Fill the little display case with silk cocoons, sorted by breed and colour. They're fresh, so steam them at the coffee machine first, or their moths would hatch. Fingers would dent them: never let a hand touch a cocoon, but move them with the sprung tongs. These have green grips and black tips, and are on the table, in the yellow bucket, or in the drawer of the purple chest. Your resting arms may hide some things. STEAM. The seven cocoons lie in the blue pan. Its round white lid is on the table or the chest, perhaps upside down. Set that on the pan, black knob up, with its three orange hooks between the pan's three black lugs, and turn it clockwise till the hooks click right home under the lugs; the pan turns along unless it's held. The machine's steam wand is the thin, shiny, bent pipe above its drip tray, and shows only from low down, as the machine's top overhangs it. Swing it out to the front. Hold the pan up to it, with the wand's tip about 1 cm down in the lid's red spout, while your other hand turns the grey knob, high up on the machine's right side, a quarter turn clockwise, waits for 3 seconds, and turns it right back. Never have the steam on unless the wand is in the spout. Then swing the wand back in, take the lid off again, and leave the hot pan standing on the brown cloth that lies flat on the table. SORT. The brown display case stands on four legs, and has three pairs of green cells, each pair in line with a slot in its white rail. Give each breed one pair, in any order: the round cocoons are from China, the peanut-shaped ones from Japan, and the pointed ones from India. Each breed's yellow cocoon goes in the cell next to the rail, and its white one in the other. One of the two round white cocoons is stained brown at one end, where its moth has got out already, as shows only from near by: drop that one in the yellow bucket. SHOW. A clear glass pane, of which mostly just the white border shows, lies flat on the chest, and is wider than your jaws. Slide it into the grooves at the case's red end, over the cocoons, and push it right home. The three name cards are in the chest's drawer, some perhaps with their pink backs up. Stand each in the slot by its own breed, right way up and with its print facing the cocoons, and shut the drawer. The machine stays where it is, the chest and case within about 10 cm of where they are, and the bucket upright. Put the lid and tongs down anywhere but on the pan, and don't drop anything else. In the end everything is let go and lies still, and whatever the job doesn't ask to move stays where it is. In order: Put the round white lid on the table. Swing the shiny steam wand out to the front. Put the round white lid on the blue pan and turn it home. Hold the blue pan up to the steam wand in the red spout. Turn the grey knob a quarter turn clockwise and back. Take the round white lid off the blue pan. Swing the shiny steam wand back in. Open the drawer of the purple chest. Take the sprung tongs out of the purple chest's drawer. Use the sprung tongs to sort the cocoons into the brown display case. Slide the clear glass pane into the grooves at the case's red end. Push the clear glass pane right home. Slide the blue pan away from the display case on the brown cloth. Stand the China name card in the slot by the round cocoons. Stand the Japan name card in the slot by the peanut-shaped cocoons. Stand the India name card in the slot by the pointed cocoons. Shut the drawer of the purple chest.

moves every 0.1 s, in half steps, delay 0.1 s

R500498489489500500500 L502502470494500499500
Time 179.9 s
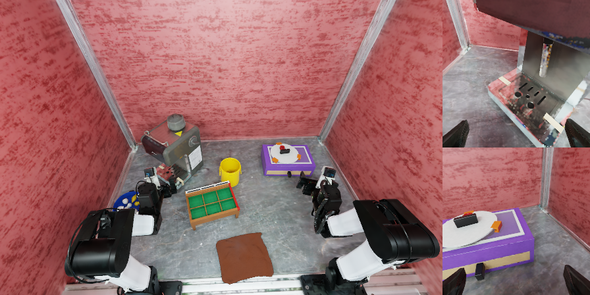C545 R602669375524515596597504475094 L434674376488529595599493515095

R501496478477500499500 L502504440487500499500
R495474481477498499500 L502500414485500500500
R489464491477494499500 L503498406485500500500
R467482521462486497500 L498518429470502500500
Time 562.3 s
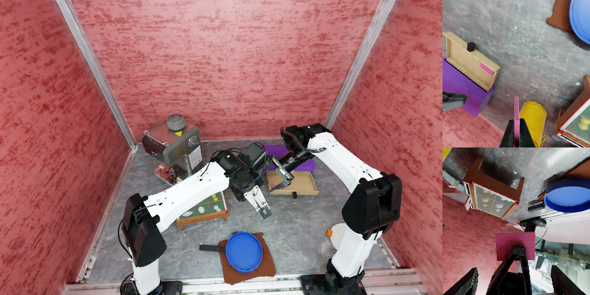C545 R538644349430567474556528422069 L530651343535591524417542463003

R530560548551478478495 L460512522473454497498
R551596579578464461500 L430518542457426494498
R568620601592454448500 L405526559446404494498
R582622614596450439500 L395538562441396496498
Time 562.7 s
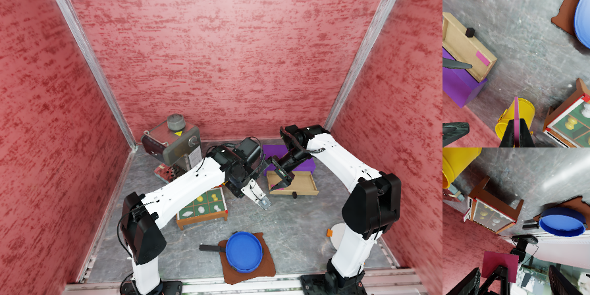C545 R543654355444581485570537439064 L523649350534591522435540436003

R589616623596448434500 L394546555438394497498
R594602625589448429500 L395542542438398497498
R599590623584448425500 L395536537439398495498
R596580606568454427500 L399532533448406495498
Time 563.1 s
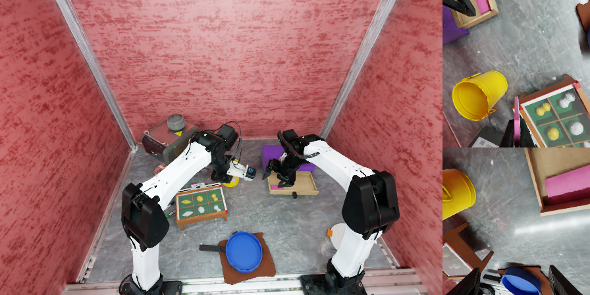C545 R556671369474596510593528475064 L505653362528595515480521404003

R594574586554460430500 L404530531453416497498
R573560558536472446500 L429540519463440504498
R555550534523482462500 L452548514473458512498
R533528525517490477500 L474566504477478523498
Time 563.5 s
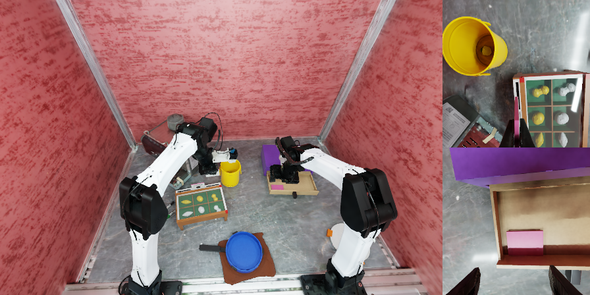C545 R567682375498597523600503496064 L493656369525596511517507402003

R517514520512496488500 L481578505482488531498
R509506519511498494500 L488580503484494532498
R506506516508500497500 L494578499485498530498
R505506513507502499500 L493554497489498521498
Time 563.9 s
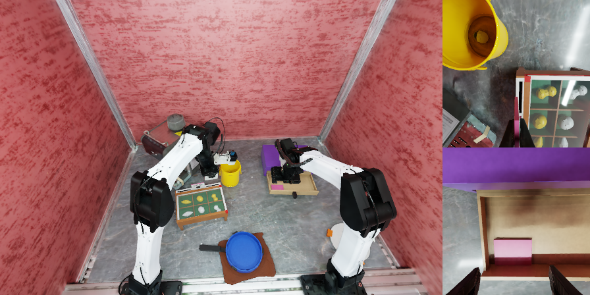C545 R569683377501597526600499499064 L493665371515599505520502402003

R504508511505502498500 L489532495493498517498
R504506506 L485518494494498513498
R503504503 L486516492493498510498
L486516492493498510498
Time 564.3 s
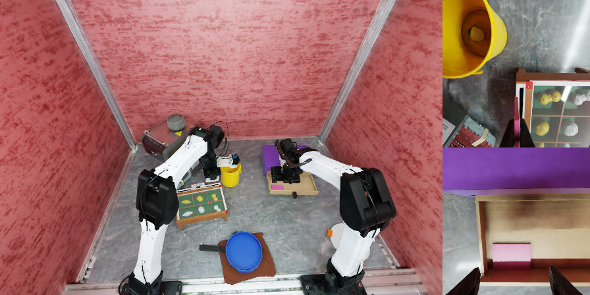C545 R569684378503596528600498499064 L493667371512599505520503402003

L484518491493500510498
L487518490494500508498
L490514493493500506498
L494512493494500504498
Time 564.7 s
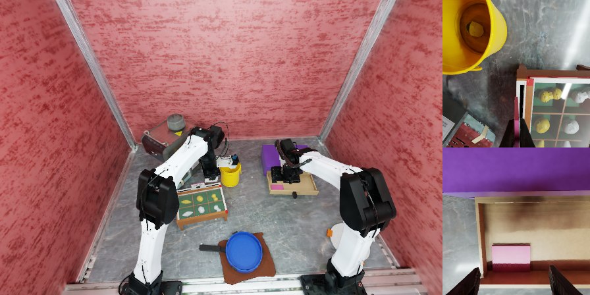C545 R569684378503596528600498498064 L492668371509600504521502402003

L496510494
hold
hold
hold
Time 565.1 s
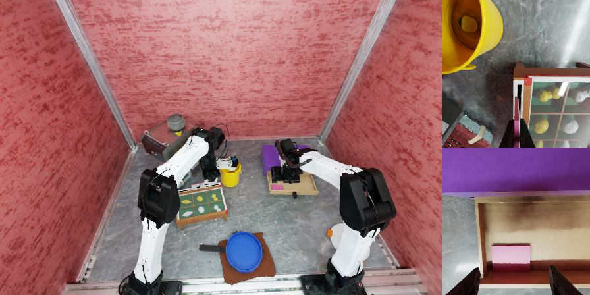C545 R569684378503596528600498498064 L491670370507600501521500402003

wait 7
R497518501504504502500 L508502497503502499498
R496536500506508502500 L513506495
R496542500504508502500 L511506496
R492534508506506501500 L510500498
R486524513506502501500 L508502501
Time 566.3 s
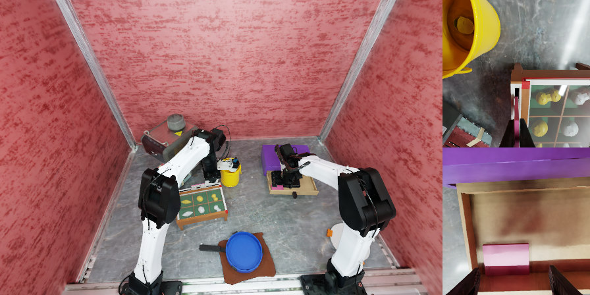C545 R570690376504596526600498494064 L492671369507600501519499402003

R481522509 L506506507505500498498
R481514509 L505512504
R483506508 L502514501503500499498
R486506512 L502508501
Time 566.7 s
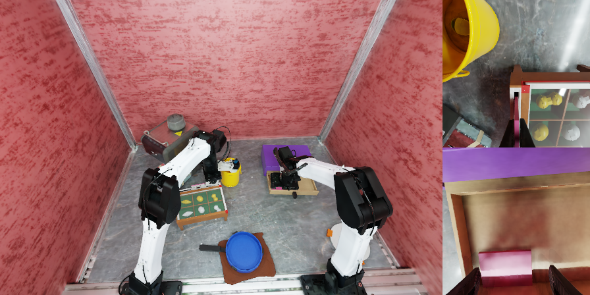C545 R569693376504596527600498493064 L492674369506600501519500402003

R487512514506498501500
R490518509 L504496502
R489522504503498499500 L504496502
R489516504 L508494501
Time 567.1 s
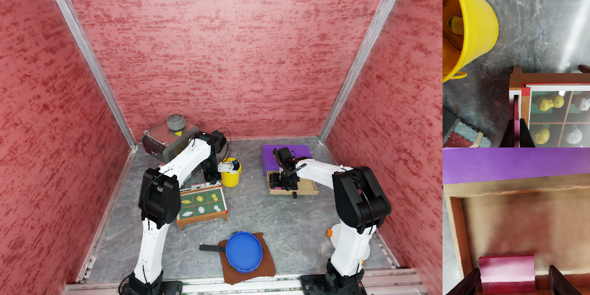C545 R569695376504596528600498493064 L493674369506600501519500402003

R489512504 L513494501503498499498
R490512502 L520494504
R491512501 L523494508
R491512501 L521494507
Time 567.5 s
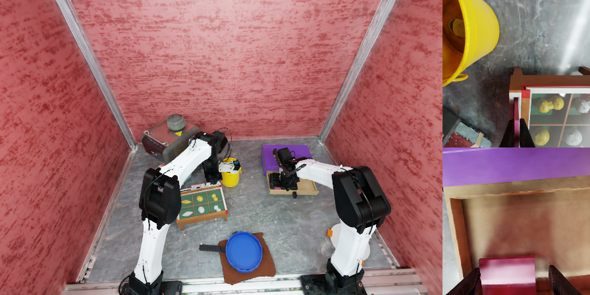C545 R569695377504596529600498493064 L494673370506600503519501402003

R491512501 L513504506
R492512499 L511516509500500496498
R493512497 L512522512501500494498
R492512492 L514522513504502486498
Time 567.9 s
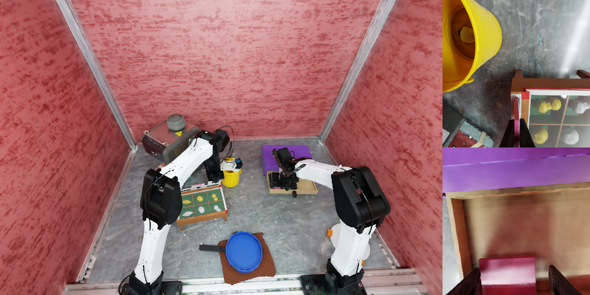C545 R569695378505595531600497493064 L496672370507600504519503402003

R493512491495496502500 L515520511505504478498
R494512489493498501500 L514522508504504471498
R495512487493498501500 L514522508503504468498
R495512487493496501500 L511522505500504474498
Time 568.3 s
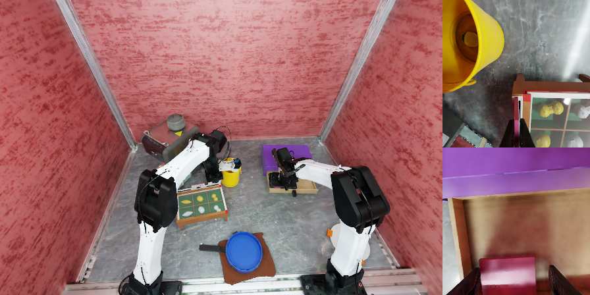C545 R569695379506595532600497492064 L495672370516598507520504402003

R495512487493496501500 L506524502500502480498
R495512487493496501500 L503524499497502486498
R495512487492498503500 L500526496497502488498
R496512485492498503500 L500524496497502492498
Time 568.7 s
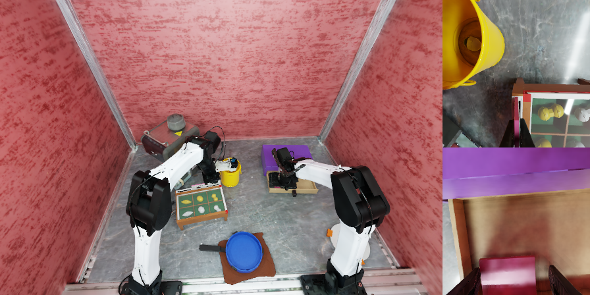C545 R569695379506595532600497492064 L495673370524597509520504402003

R496512485492498503500 L502524496495502496498
R496512485493496501500 L502524496494502498498
R496512485491496501500 L502524496494502499498
R496512485490496502500 L502524496494502499498
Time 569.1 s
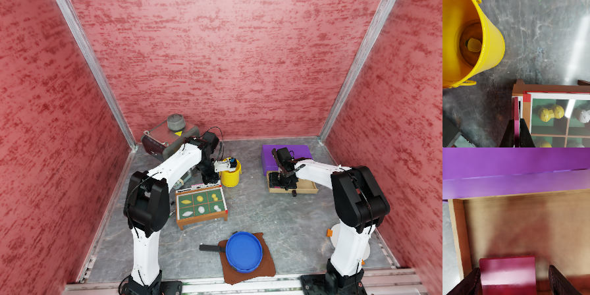C545 R569695379506594532600497492064 L495673370525596509520504402003

R496512485492498503500 L502524496494502499498
R496512485492498503500 L502524496494502499498
R496512485492498503500 L502522496494502499498
R496512485491496501500 L502522496
R496512485491496501500 L502522496
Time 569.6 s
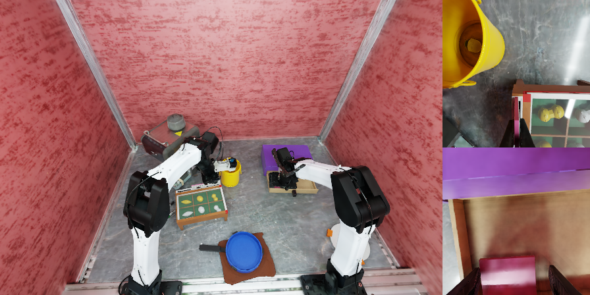C545 R569695379506594532600497492064 L495673370526596509520503402003

R496512485490496502500 L502522496
R496512485490498502500 L502522496
R496512485492498503500 L501522498
R498510488490496502500 L500512496
R503510493491496501500 L498504495495500502498
R509510493493496501500 L496494494
R514510493492496503500 L495486491496500505498
R521510492490496502500 L483484484489500519498
R522510490490496502500 L471482477482500536498
R520510489491498501500 L479478493489500536498
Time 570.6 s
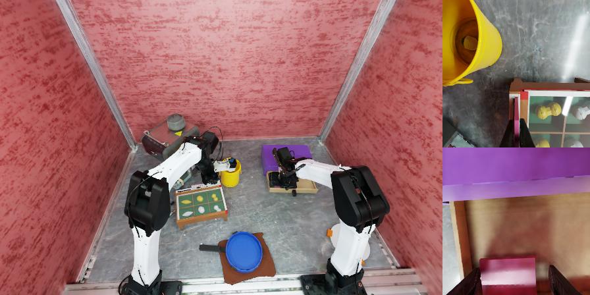C545 R569695379503595532600499494064 L493673369521598504520500402003

R520510489492498499500 L492474503495502533498
R521510487493500497500 L493476501499500523498
R520508489493500497500 L489480500500498515498
R521508487493500497500 L483484495500496511498
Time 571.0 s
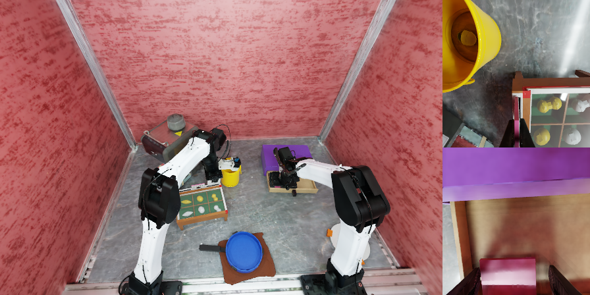C545 R569695379502595532600499494064 L495671370511599501517500401003

R521508487493500497500 L487484499501496507498
R518508488493500497500 L490484502504496506498
R518508488493500495500 L492484503504496506498
R518506488493502495500 L494484504503496503498
